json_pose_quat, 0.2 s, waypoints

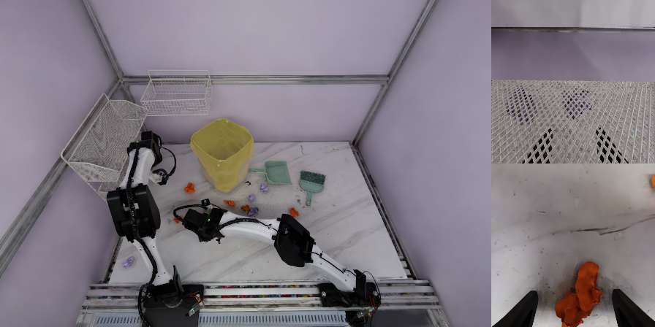R 241 189 20, 39 11 -91, 32 -95 2, 73. L 389 513 179, 1 72 -69, -100 1 0, 39. Camera -127 61 904, 63 -1 -78, -1 -100 0
{"right": {"position": [0.241, 0.189, 0.020], "rotation": [0.023, -0.965, -0.162, -0.206], "gripper": 0.073}, "left": {"position": [0.389, 0.513, 0.179], "rotation": [0.282, -0.646, 0.654, 0.275], "gripper": 0.039}}

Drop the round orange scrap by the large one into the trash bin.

{"right": {"rotation": [0.024, -0.965, -0.162, -0.207]}, "left": {"gripper": 0.040}}
